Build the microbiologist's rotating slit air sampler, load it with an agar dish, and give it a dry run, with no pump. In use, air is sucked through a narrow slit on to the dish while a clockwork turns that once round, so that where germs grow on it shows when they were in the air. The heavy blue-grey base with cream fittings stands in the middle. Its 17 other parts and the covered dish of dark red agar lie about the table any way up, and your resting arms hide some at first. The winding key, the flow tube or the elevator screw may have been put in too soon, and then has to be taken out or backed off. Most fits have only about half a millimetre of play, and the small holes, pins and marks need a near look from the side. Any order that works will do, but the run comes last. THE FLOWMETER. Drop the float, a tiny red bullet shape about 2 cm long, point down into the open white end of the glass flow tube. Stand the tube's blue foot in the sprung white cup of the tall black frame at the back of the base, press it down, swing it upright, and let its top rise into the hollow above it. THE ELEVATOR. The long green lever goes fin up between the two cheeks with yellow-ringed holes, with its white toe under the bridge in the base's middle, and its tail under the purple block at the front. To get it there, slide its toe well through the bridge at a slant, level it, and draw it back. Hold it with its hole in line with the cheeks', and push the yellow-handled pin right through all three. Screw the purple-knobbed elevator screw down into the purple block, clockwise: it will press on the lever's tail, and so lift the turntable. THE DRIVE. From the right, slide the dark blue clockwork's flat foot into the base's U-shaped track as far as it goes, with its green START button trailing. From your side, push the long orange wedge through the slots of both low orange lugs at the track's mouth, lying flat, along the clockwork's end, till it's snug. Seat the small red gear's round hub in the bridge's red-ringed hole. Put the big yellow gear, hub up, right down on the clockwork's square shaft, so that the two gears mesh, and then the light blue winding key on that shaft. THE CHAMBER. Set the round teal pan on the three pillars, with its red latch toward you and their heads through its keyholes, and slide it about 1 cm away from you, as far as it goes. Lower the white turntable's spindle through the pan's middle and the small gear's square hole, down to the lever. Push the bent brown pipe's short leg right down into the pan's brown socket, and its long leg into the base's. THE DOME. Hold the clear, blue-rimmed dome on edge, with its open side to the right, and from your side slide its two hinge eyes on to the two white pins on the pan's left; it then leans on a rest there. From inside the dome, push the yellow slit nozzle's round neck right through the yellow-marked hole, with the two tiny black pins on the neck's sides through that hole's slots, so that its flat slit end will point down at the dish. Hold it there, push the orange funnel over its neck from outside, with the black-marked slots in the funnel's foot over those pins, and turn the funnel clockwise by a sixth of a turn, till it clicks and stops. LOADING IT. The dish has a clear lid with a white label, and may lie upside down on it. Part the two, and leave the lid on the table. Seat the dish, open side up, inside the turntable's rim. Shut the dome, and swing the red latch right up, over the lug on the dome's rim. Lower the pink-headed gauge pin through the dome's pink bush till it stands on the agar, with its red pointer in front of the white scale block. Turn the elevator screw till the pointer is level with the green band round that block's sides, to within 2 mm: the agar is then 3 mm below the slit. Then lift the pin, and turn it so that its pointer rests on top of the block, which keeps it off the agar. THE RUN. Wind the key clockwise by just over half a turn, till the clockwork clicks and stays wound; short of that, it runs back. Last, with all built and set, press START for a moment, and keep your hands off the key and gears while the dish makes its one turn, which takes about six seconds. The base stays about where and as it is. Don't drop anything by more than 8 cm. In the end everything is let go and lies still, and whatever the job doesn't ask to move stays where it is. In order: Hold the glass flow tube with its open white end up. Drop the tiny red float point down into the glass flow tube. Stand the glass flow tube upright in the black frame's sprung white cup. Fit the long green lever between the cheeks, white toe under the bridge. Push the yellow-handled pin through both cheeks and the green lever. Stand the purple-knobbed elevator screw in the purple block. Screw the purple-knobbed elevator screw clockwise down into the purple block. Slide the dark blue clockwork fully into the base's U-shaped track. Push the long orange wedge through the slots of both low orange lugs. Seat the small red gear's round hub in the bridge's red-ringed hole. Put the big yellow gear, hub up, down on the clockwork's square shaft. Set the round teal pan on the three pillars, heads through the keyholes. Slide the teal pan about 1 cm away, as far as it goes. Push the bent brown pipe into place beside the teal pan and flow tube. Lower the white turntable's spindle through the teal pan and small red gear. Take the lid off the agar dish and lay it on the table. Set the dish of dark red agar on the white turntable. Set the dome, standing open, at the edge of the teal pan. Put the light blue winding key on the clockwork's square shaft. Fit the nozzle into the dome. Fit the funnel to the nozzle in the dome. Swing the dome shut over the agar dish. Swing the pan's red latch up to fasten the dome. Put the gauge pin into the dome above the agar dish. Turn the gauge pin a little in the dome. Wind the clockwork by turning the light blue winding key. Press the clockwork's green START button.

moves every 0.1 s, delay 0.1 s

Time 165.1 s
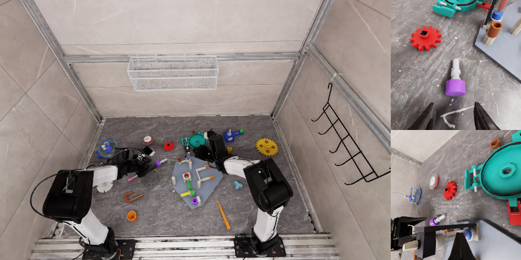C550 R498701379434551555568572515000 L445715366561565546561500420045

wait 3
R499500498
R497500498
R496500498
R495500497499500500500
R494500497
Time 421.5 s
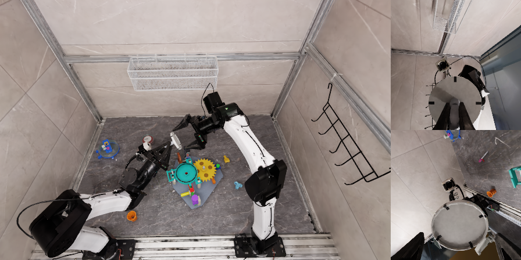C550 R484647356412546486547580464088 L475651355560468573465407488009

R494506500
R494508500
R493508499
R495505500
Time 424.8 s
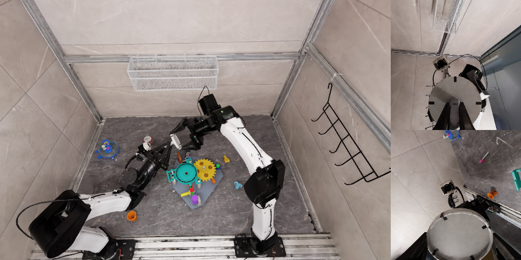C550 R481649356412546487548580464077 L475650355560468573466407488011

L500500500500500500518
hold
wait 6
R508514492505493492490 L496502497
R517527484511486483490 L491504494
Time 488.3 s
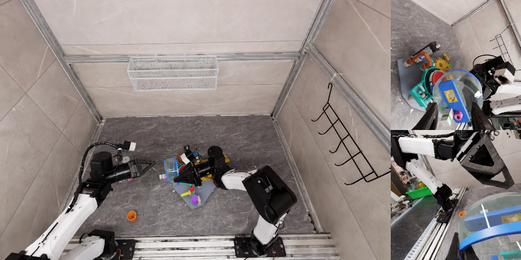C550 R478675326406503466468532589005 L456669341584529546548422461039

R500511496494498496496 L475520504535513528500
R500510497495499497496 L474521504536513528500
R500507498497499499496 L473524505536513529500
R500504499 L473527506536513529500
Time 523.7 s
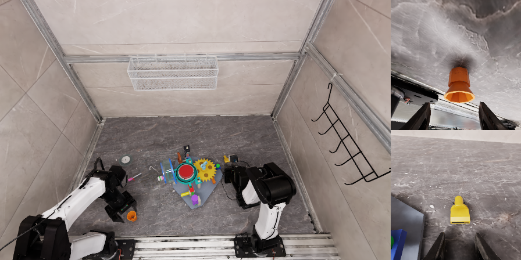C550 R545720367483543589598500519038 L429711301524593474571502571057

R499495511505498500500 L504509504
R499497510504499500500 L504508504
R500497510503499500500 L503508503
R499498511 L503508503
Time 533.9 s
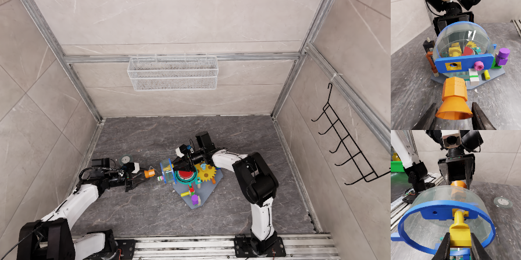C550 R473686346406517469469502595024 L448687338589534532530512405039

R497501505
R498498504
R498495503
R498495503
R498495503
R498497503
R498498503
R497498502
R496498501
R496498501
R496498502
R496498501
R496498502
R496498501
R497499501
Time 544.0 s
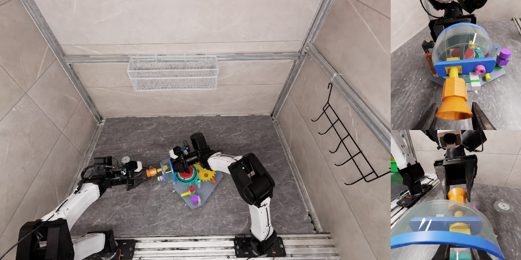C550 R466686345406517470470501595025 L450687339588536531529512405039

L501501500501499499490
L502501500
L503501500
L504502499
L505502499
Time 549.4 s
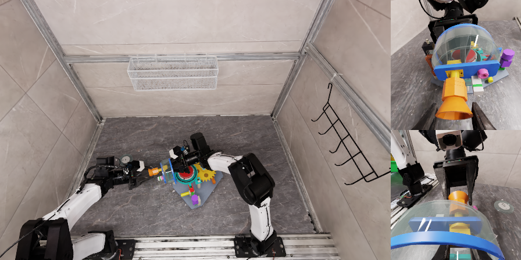C550 R466686345406517470470501595025 L451687340588536532529514405039

L507500501
L507501501
L507501501
L507501501501500499490
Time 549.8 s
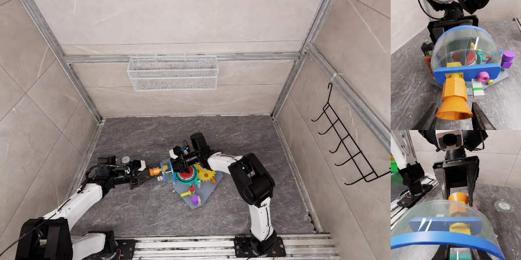C550 R466686345406517470470501595025 L453687340588536532529513405039

L507501501
L507501501
L507501501
L506500500
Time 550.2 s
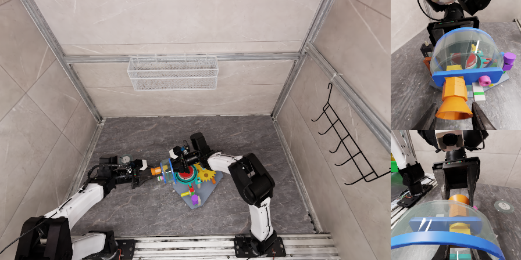C550 R466686345406517470470501595025 L455687341588535532529512405039

L504501500
L503501499
L503500499
L503500499
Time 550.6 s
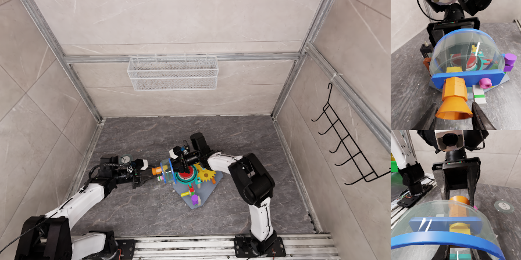C550 R466686345406517470470501595025 L455687341588535532530512405039

L503500499
L502501499
L503501499
L502500499507500501490
L502500500512500503490
L502499500515500505490
L502499500517500506490
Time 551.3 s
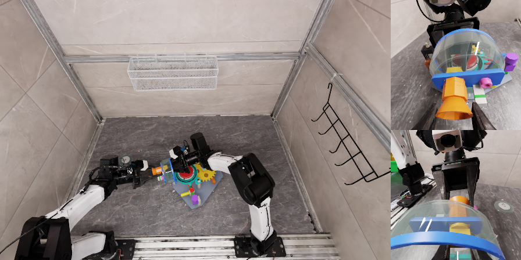C550 R466686345406517470470501595025 L455687341588534534530516406039

L501500500519500506490
L501500500520500506490
L501499500520500507490
L501499500520500507490
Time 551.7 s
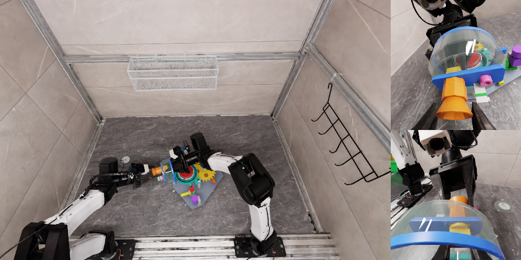C550 R466686345406517470470501595025 L455687341586533540529532410039

L501499500519500507490
L501499501520500507490
L501499501520500507490
L501499501520500507490
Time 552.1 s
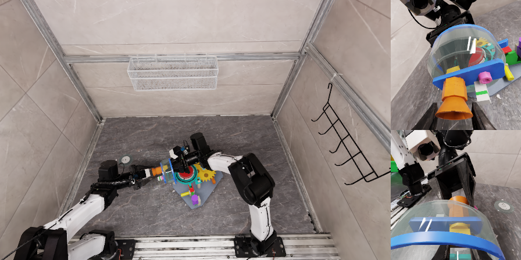C550 R466686345406517470470501595025 L455687341584530545528548417039

L501499501520500507490
L501499501520500507490
L501499501520500507490
L501499501520500507490
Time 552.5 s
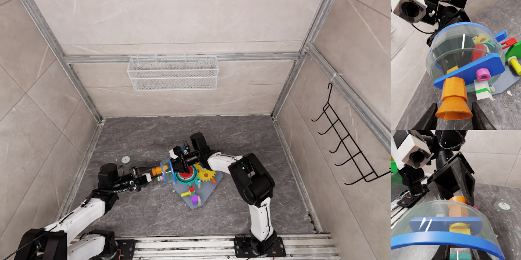C550 R466686345406517470470501595025 L455687341582527550525562426039

L501499501519499507490
L501499501519499507490
L501499501519499507490
L501499500520499507490
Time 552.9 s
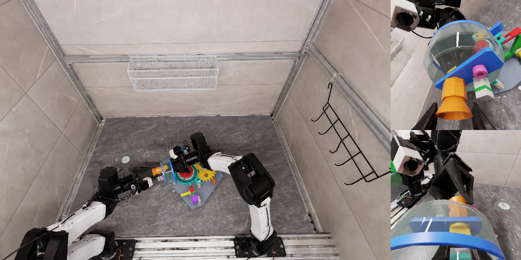C550 R466686345406517470470501595025 L455687342581523554521575437039

L501499501520499507490
L501499501519500506490
L501499501519500506490
L501499500519500507490
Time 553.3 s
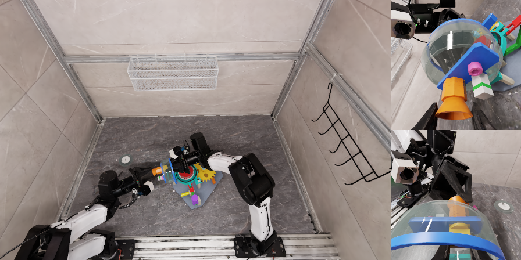C550 R466686345406517470470501595025 L455687342580517558517586451039

L501499500519499507490
L501499500519499507490
L501499500514499505490
L501499500509499503490
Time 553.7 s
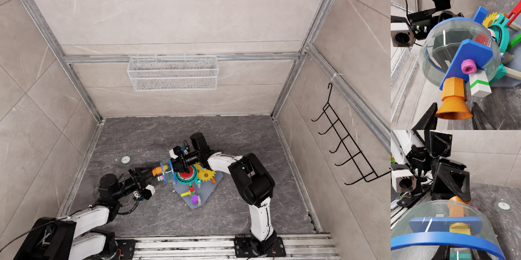C550 R466686345406517470470501595025 L455687342579512560513593465039

L501499500507499503490
L501499500506500503490
L501499500505500503490
L501499500505500503490
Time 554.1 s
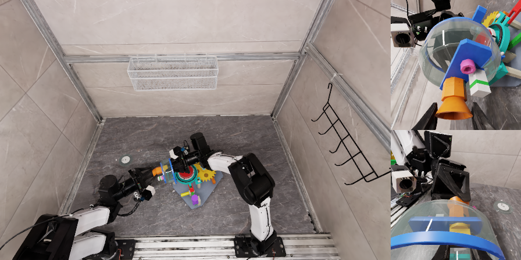C550 R466686345406517470470499595025 L455687342579510561513594468039

L501499500503500502490
L501500500501501501490
L501500499499501501490
L501500499497502500490
L501500499497502500490
L501500499498502500490
hold
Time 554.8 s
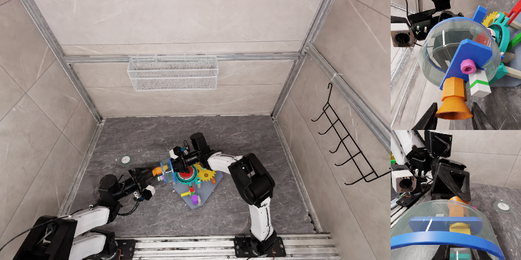C550 R466686345406517470470500595025 L455687342579511561513593466039

hold
R500500500499500500514
R500500500499500500505
hold
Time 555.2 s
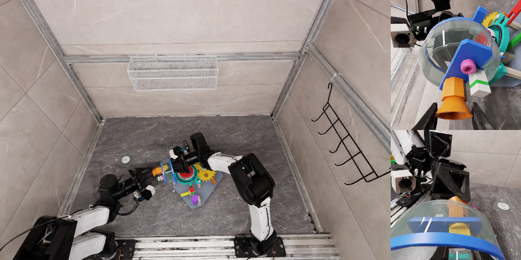C550 R466686345406518470470501595030 L455687342579511560512593466039

R502498503
R503497504
R503497503
R502497502
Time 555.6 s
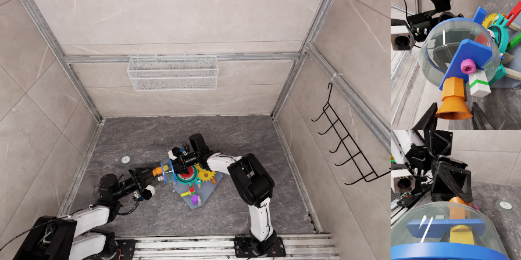C550 R465687344406518470470502595029 L455687342579512560512593465039

R501497501
R501497501
R501497501
R501497501
R501498501
R501498501
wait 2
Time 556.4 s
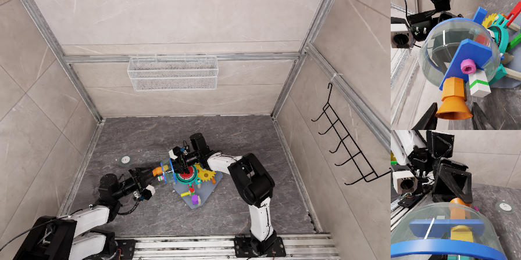C550 R466686344406517469469501595029 L455687342579512559512593465039

hold
R505500503
R510498505
R516496506
R520495505
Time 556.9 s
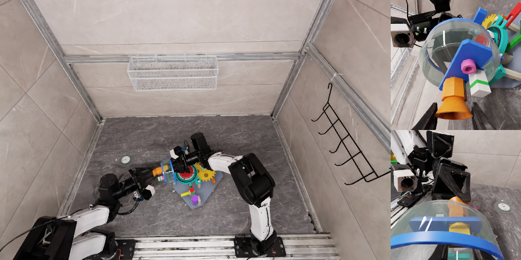C550 R467686345406516470470500595029 L455687342580512559512593465039

R528495501498499498500
R535494498497498497500
R547487506499507495500
R556482513500516493500
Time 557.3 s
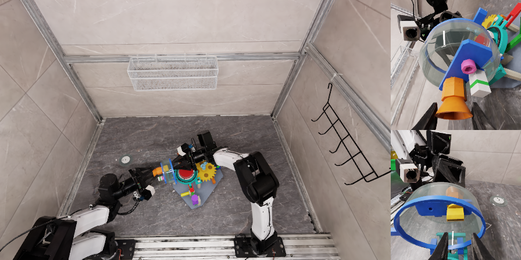C550 R476686349406518472472501596029 L455687342580512559512593465039

R569487503498525491500
R578499492496530488500
R580513483492532486511
R578519485492533486511
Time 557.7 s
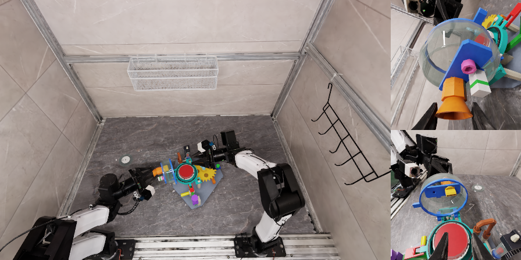C550 R499680351403524497497499600031 L455687342580512559512593465039

R577523487492534486506
R577527486492534487500
R572525488493532489500
R566524490495529490500
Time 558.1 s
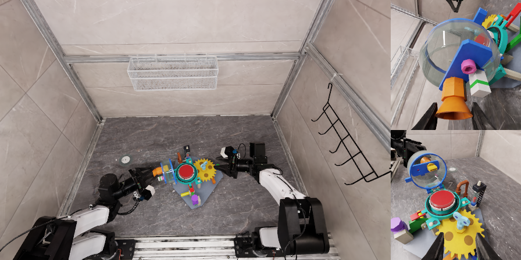C550 R526682349412533533534498594039 L455687342580512559512593465039

R550525490494522493500
R536527489493517495500
R518524489492509497500
R507518490493504498500
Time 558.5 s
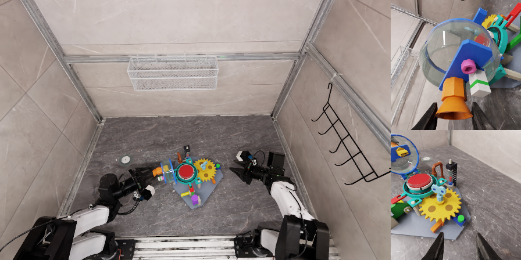C550 R543686348424538553556496583039 L455687342580512559512593465039

R501512492495501499500
R500511492495501499500
R500511492495501499500
R499511492495501499500
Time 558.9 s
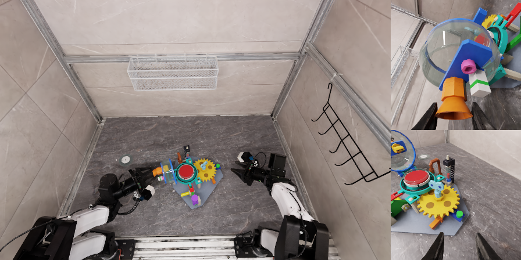C550 R544688348426540554557496582039 L455687342580512559512593465039

R499509493495501500500
R499506495497501500500
R499503497
R499501499
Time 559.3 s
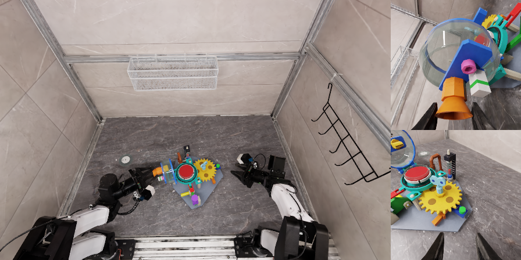C550 R544690346426542553558499581039 L455687342580512559512593465039

hold
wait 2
L501499500499500501490
L502498501499500503490
L503497502499501505490
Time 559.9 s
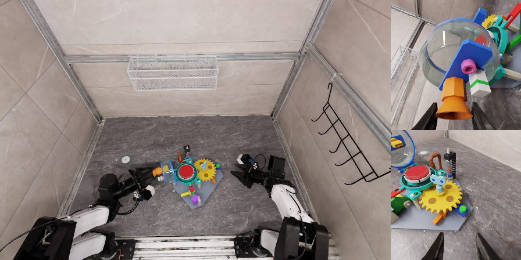C550 R544690346427542553559499581039 L455687341580512559512593465039

L505495503498501507490
L507494504497501509490
L507493505497500510490
L507493506497499512490
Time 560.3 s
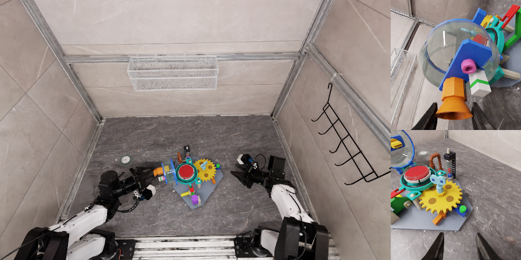C550 R544690346427542553559500581039 L457686341580519557505593463039

L507493506497499513490
L508493506497499514490
L508493506496499515490
L509493507496498517490
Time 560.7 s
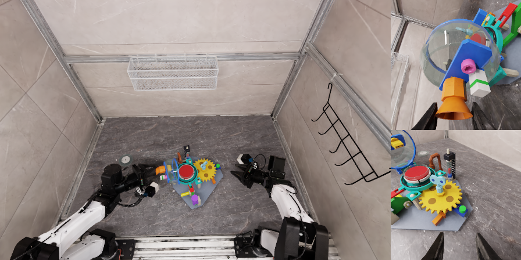C550 R544690346427542554559499581039 L459683342577530556494591459039

L510493507495498518490
L512493507495498520490
L513493508495499521490
L514493508494499523490
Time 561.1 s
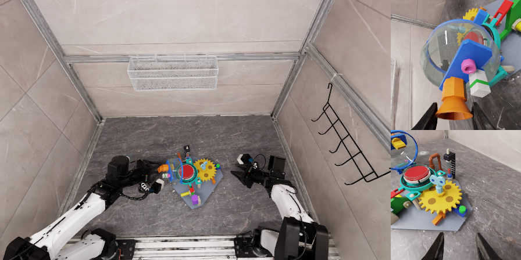C550 R544690346427542554559499581039 L463681343570547554478586454039

L515494508494499524490
L516495508494498525490
L516496509494498525490
L516498509494498525490
